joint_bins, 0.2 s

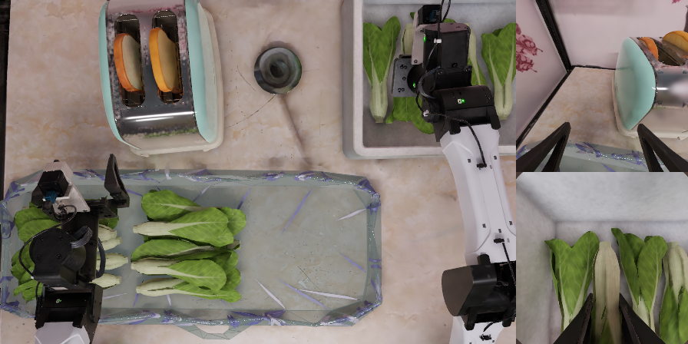R joints 6 144 131 -49 2 4, 598 -244 68, 48 2 -88, 2 -100 -1, 32. L joints 2 82 32 28 -3 -3, 410 328 145, 93 9 -36, 10 -99 2, 94. Camera 366 10 953, 4 3 -100, 0 -100 -3

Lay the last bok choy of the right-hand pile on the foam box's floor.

128 128 120 134 127 128 75 128 128 128 128 128 128 255
